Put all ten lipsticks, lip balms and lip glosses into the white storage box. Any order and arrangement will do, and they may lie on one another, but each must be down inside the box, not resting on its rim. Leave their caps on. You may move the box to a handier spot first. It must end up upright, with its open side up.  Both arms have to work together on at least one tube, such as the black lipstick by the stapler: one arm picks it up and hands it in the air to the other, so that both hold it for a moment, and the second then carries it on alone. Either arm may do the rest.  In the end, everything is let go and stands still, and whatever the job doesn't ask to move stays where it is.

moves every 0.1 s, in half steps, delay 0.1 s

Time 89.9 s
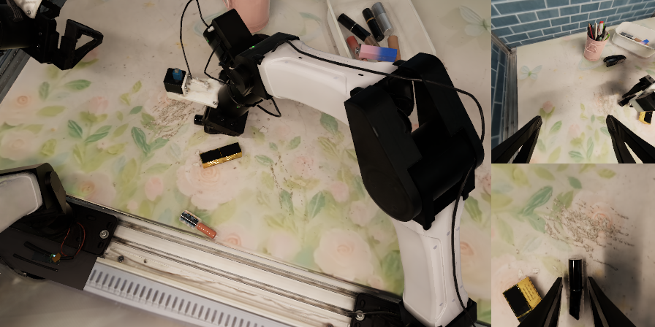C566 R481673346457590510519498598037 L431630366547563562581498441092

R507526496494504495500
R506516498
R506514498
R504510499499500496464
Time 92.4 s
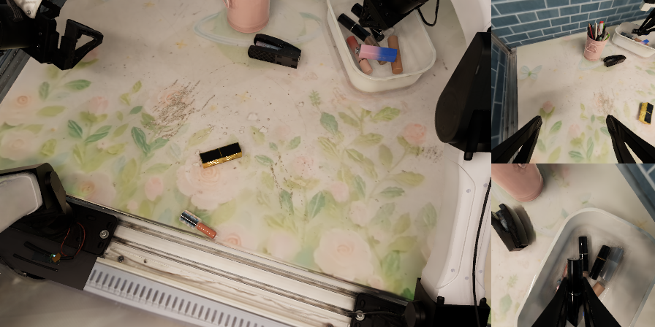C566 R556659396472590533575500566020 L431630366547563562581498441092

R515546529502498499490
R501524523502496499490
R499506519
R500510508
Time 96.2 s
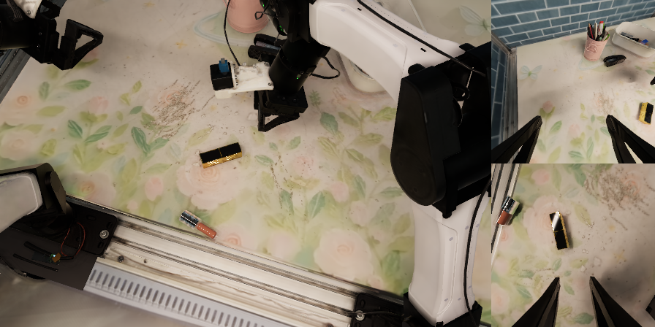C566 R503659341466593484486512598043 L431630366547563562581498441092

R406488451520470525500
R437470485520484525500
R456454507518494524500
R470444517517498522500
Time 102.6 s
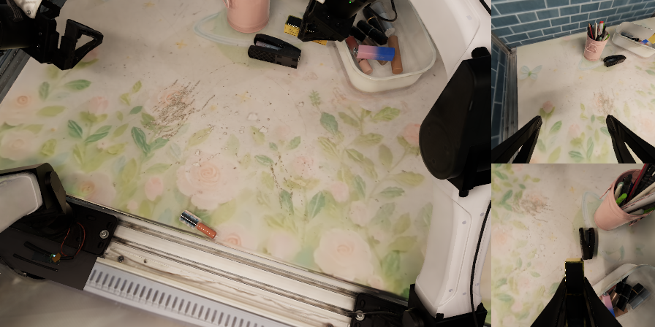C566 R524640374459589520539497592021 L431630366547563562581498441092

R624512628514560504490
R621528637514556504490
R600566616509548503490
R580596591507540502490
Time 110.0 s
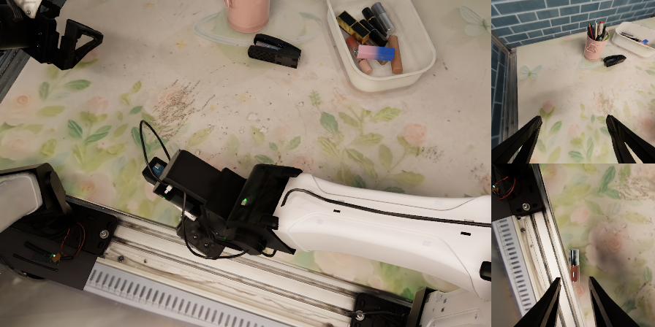C566 R480660296464591522552500586041 L431630366547563562581498441092

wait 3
R499522504500502500500
R498542507500506500500
R498560509500506500500
R497562509501506502500
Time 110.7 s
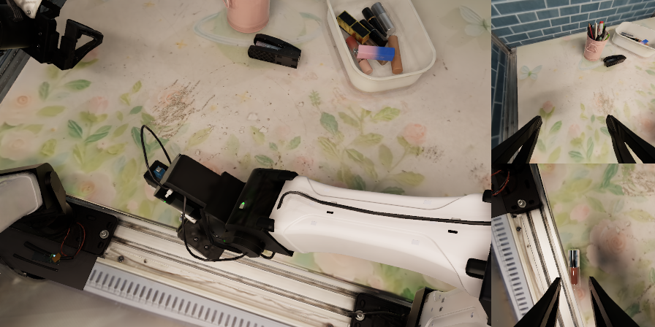C566 R480664295465591522553499585041 L431630366547563562581498441092

R490546509501504504500
R488532510502504508500
R486518510502502508500
R490512509504502505500
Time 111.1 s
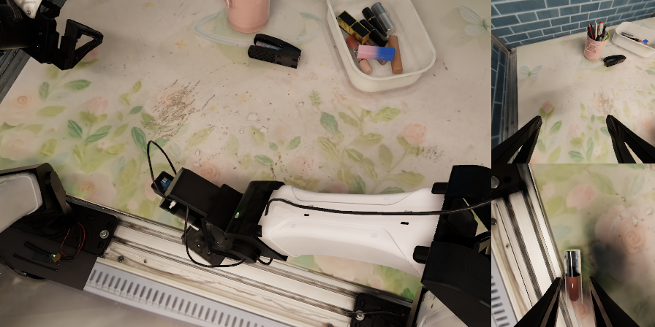C566 R481673295467592522554500584041 L431630366547563562581498441092

R492510509
R496510507
R499512504
R503516503
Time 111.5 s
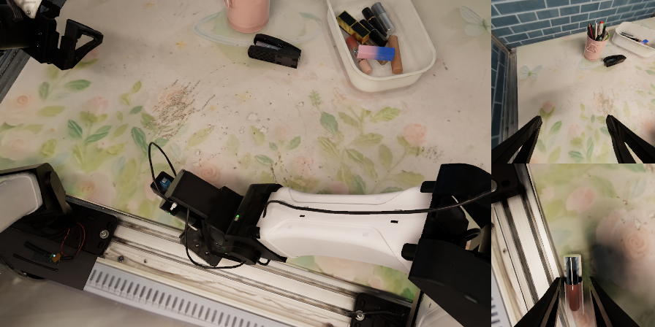C566 R479674296465591523554500584041 L431630366547563562581498441092

R505516503
R506516500
R510516499
R512516498
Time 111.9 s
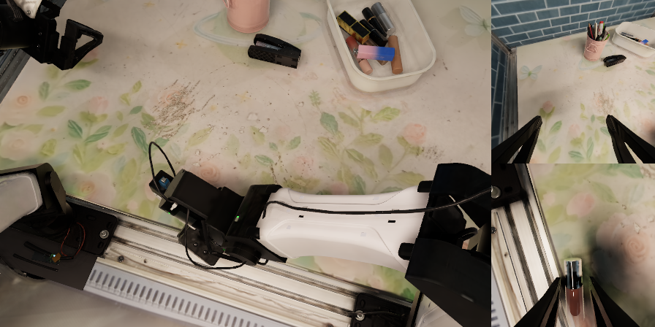C566 R478674297463590524554500584041 L431630366547563562581498441092

R512516498
R512516498
R512516498
R512516498
R510512499499500496460
R508508498499500496460
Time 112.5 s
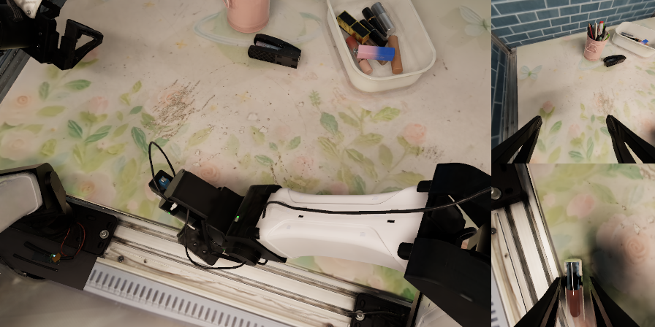C566 R478674297462589524554500584031 L431630366547563562581498441092

R506504498499500496480
R504502499499500498480
R506468500499498496480
R509436502
R530392524502490491490
R545350547503482491490
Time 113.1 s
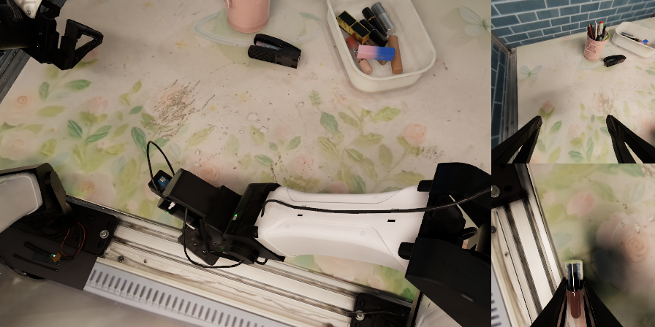C566 R478674297464590523554500584021 L431630366547563562581498441092

R568340582504476493490
R590358598503470489490
R614400595497462482490
R622426587494454481490
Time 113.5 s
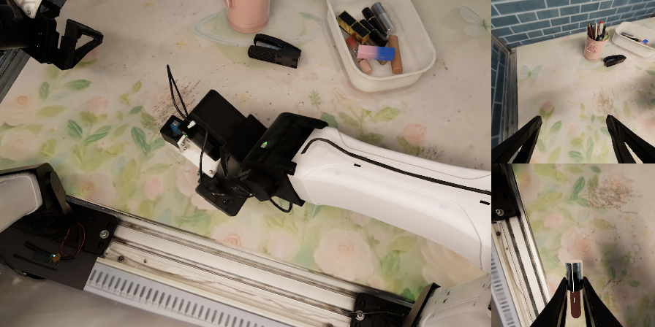C566 R489654313469592524551494586021 L431630366547563562581498441092

R620436585493446485490
R614446589493442492490
R609458591493436496490
R607462591492434502490
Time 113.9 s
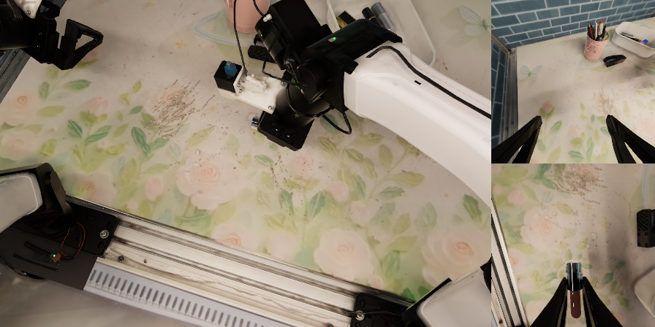C566 R510647332475595517537493593021 L431630366547563562581498441092

R604466590497432509490
R602468588498432515490
R599476587501434518490
R597482588504436522490
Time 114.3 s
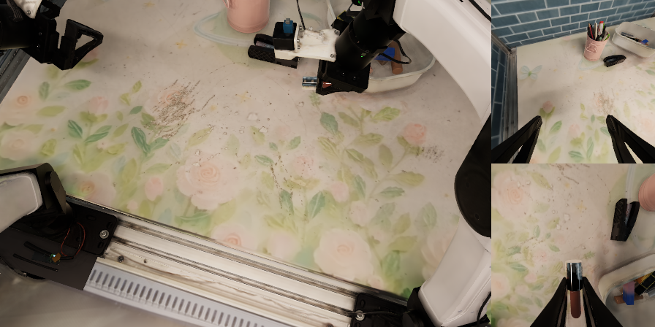C566 R531646352472596508515496599021 L431630366547563562581498441092

R595494586511442524490
R594504583518446526490
R580526570518452524490
R565544564520458523490
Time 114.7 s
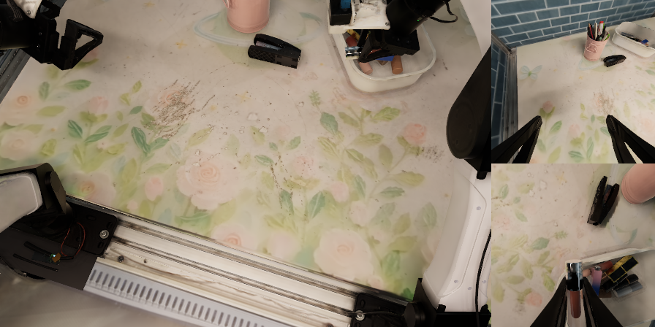C566 R550652372465593507494490599021 L431630366547563562581498441092

R534556538508470519490
R513560517498480515490
R495540504496486514490
R488524502496492514490
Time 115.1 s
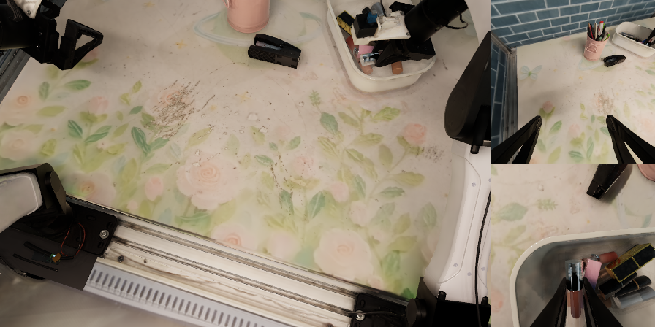C566 R559665378460592504483489598021 L431630366547563562581498441092

R487528500495494512490
R489532497495496510490
R489532497497496509514
R487532498496496507511
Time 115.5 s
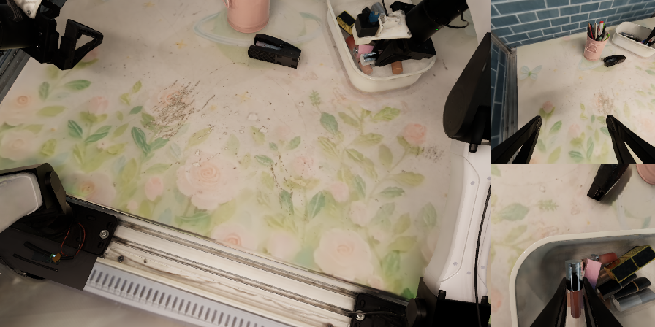C566 R559665379459591503482489598022 L431630366547563562581498441092

R489532497496496507510
R491532498495496506500
R493532498495496504500
R493532498495496504500
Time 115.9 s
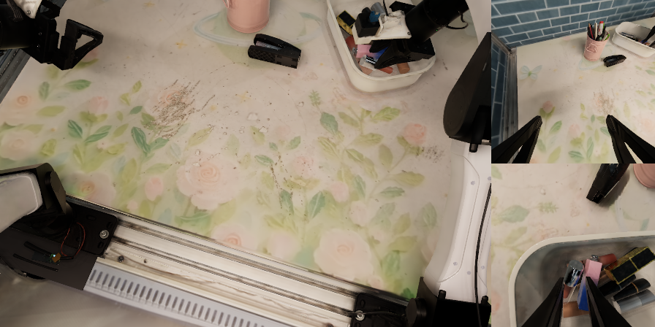C566 R559665379457590503482488598032 L431630366547563562581498441092

R493532498495496504500
R493532498495496504500
R493532498495496504500
R493532498495498504500
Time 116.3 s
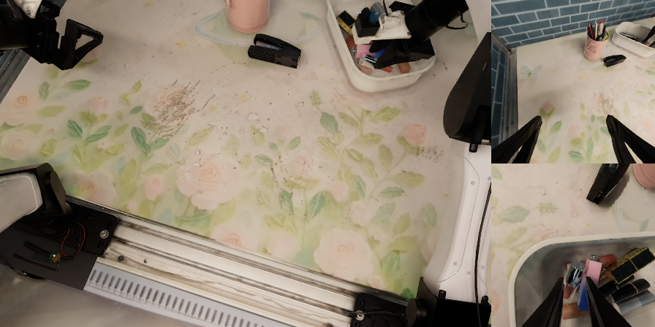C566 R559665379456590503482488598032 L431630366547563562581498441092

R495532497494498502500
R495532497
R495532497
R495532497
R496492499507498502500
R498454499517498501500
R502394493527496500500
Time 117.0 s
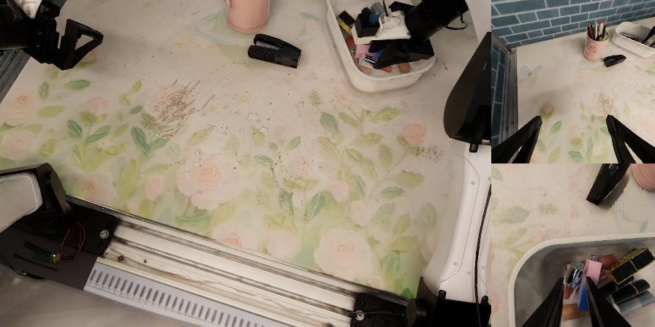C566 R558665378456590504482487597032 L431630366547563562581498441092

R507332489537496499500
R510316484569494500500
R511326474596492500500
R514362469616490503500
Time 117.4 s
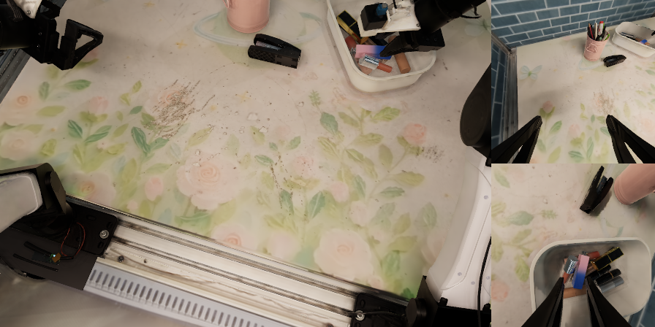C566 R558652375457589517480472594032 L431630366547563562581498441092

R518378503634490501500
R524394511584490500507
R525396499528488496507
R520402496472488498517
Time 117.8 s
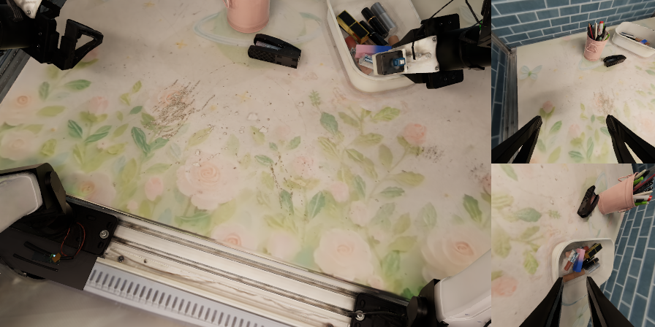C566 R562643365458577549479440577036 L431630366547563562581498441092

R512436465427490501514
R514488414399492503521
R515522362385500505514
R507514356410500506508
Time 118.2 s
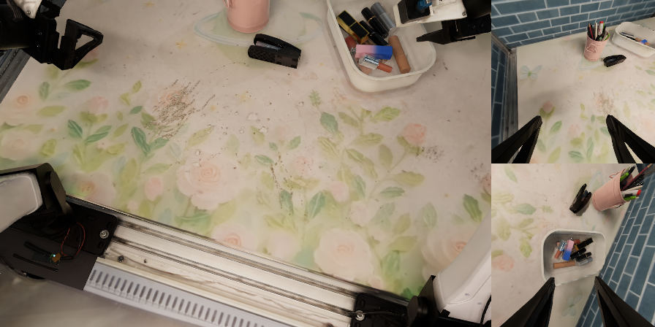C566 R566634371459586530475458587061 L431630366547563562581498441092

R503488386443500505500
R498474425470500505500
R497470457487498504500
R498468471495498504500
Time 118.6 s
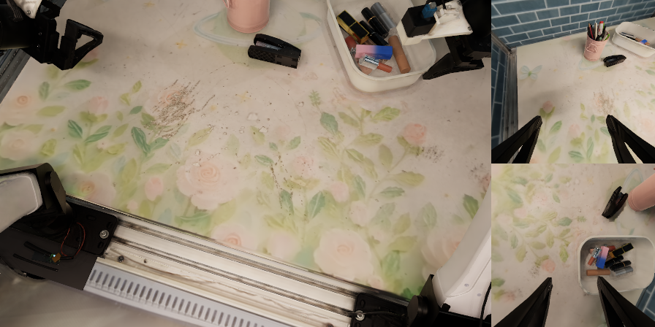C566 R567638358459591503476486596065 L431630366547563562581498441092

R498470480
R499474482
R498480480
R494484479495500504500
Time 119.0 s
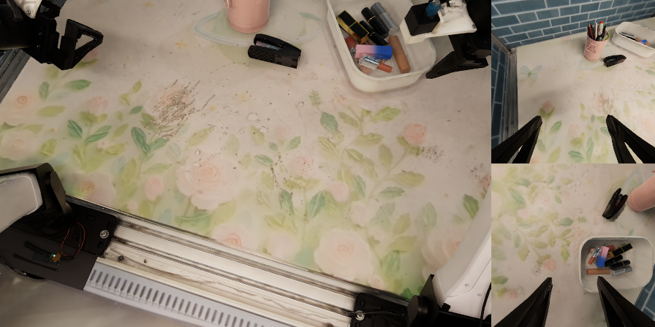C566 R567636357459591504475485596065 L431630366547563562581498441092

R492486480493500504500
R492486480493500504500
R492486480493500504500
R492488480493500504500
R492490480493500504500
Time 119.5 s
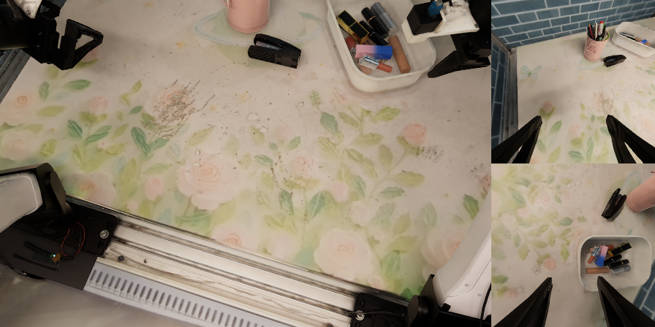C566 R568635357459591505475484596065 L431630366547563562581498441092

R492494480491500505500
R494498481490500503500
R494500481490500503500
R496500480490500503500
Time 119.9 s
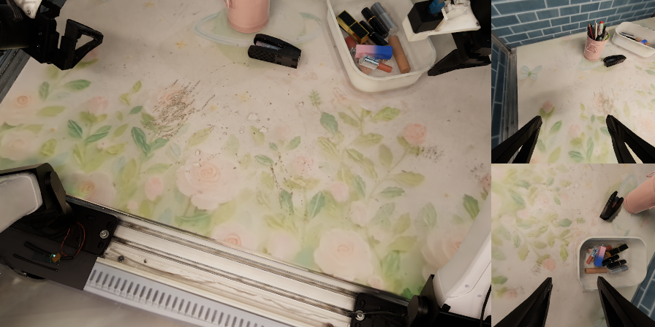C566 R567634357458591506476483595065 L431630366547563562581498441092

R496502480490500501500
R496502480490500501500
R496502480490500501500
R496502480490500501500
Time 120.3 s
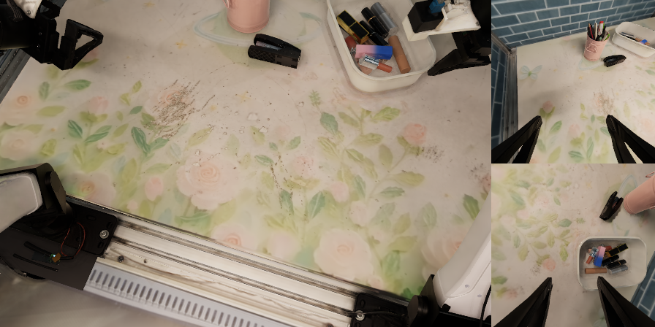C566 R567634357458590506476483595065 L431630366547563562581498441092

R496502480490500501500
R496502480490500501500
R496500480490500501500
R496502480490500501500
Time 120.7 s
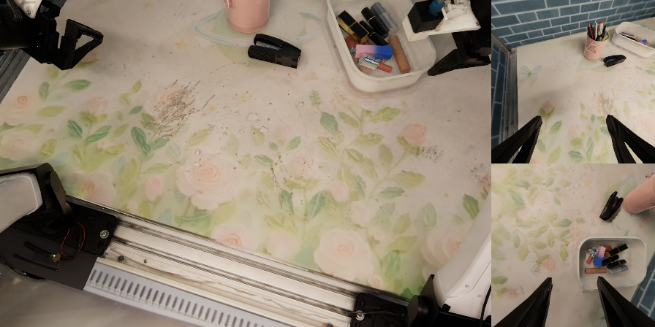C566 R567634357458590506476483595065 L431630366547563562581498441092

R496502480490500501500
R496500480490500501500
R496500480490500501500
R496500480490500501500
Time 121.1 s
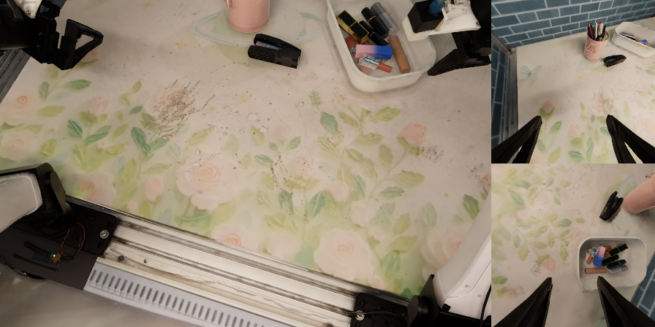C566 R567634357458590506476483595065 L431630366547563562581498441092

R498500480490500501500
R498500480490500501500
R498500480490500501500
R496500480490500501500
R496500480490500503500
R496500480490500503500
done
